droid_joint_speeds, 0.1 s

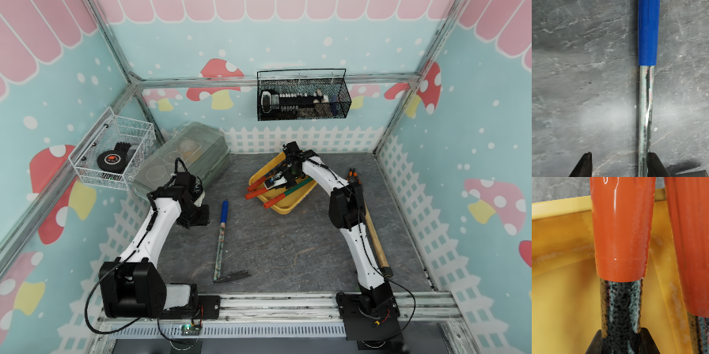R joints 24 144 130 -58 -27 -95, 477 -5 67, 8 52 -85, 82 46 35, 22. L joints -2 77 64 -66 5 -2, 257 281 139, 16 -11 -98, 1 -99 11, 39. Camera -122 42 882, 62 0 -78, -1 -100 0

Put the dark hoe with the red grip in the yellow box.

[0.01, 0.00, -0.03, 0.03, 0.00, 0.01, 0.61, 0.00, 0.00, 0.00, 0.00, 0.00, 0.00, 0.58]
